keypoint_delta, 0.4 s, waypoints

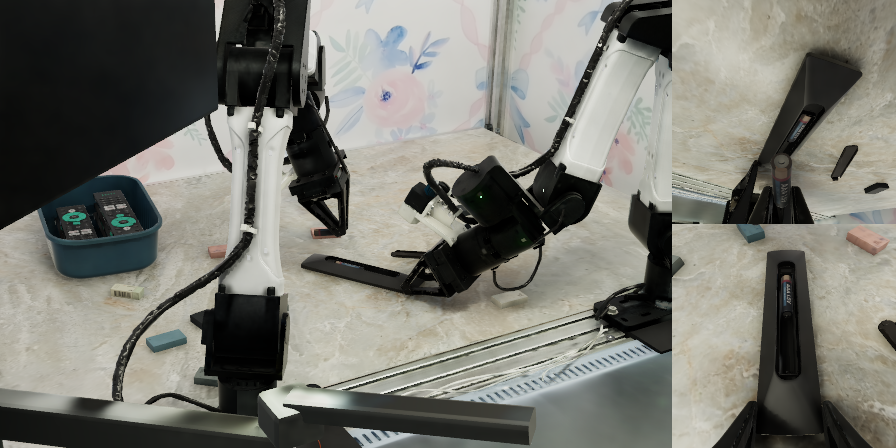R 121 622 1230, -70 61 37, 47 0 88, 43. L 12 555 1265, 36 93 -4, 16 -2 99, 9. Camera 639, 1 40 92, 100 -1 0

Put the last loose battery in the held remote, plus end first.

R500500500506500509496500490 L548510501512495469505496490
